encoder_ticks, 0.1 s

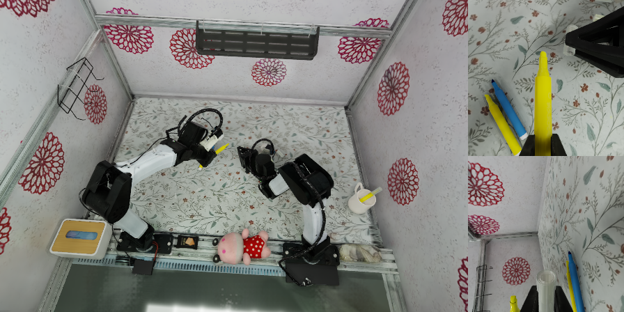R joints 34 115 37 63 -1 90, 388 -26 92, 78 58 -22, -17 -14 -97, 14. L joints -29 90 59 -22 9 11, 337 84 131, 44 -43 -79, -70 -72 0, 14. Camera -193 -28 983, 53 3 -85, 6 -100 1
2437,3359,2473,2766,2034,3068,14,1713,3072,2714,1797,2151,2175,14

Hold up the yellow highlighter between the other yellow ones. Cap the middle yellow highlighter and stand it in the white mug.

2449,3356,2473,2903,2054,3081,0,1706,3056,2745,1757,2189,2218,0
